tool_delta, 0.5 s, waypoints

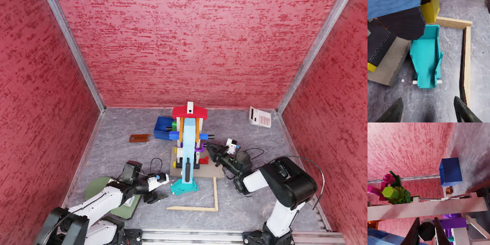R 122 748 486, -68 5 73, -2 100 -8, 18. L -84 831 312, 78 60 18, 23 0 -97, 67. Camera 898, 0 76 65, 100 -1 0

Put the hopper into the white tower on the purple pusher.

R499498498502501497482 L500500500500500500500
